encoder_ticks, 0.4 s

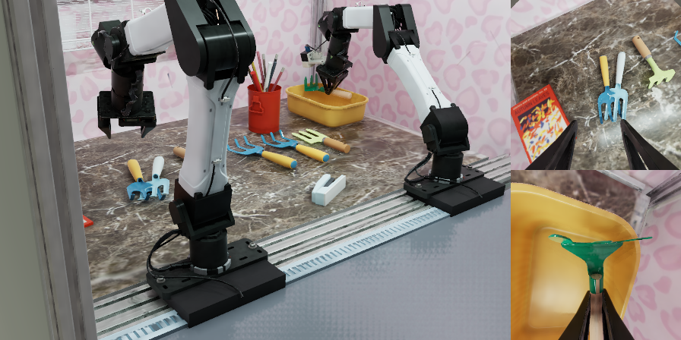R joints -16 147 138 -60 3 -30, 554 -470 73, 33 -15 -93, 20 -95 22, 16. L joints 1 78 56 -37 9 21, 340 284 154, 52 -15 -84, -37 -93 -6, 59. Camera -725 739 562, 74 -54 -40, -59 -81 1
1871,3716,3620,1361,2085,1702,16,2058,2931,2689,1628,2152,2291,59

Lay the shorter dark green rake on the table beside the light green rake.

1862,3660,3621,1348,2062,1681,0,2058,2931,2689,1628,2152,2291,58
